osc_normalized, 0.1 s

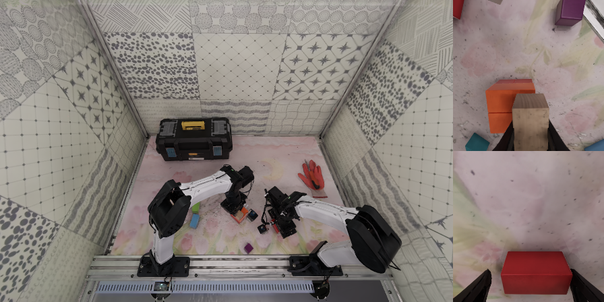R 155 -185 28, -1 -1 -100, 92 38 -1, 83. L 196 11 92, -19 -16 -97, -70 71 2, 29. Camera -117 61 903, 63 -1 -78, -1 -100 1

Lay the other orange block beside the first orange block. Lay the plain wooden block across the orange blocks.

[0.000, 0.000, 0.000, 0.000, 0.000, 0.000, -0.77, -0.003, 0.002, 0.000, 0.000, 0.000, 0.000, 0.60]
